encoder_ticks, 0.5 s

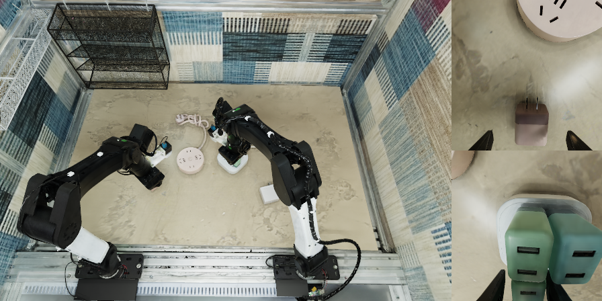R joints 32 122 101 -68 0 -16, 351 -83 68, -1 1 -100, 74 -68 -1, 38. L joints -17 93 58 -47 3 26, 285 206 55, 10 -9 -99, -69 -73 0, 72. Camera -94 -49 938, 48 0 -88, 0 -100 1
2417,3437,3203,1272,2043,1869,38,1855,3102,2704,1512,2083,2343,72

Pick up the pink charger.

2417,3435,3279,1168,2056,1875,38,1848,3157,2663,1606,2084,2349,74
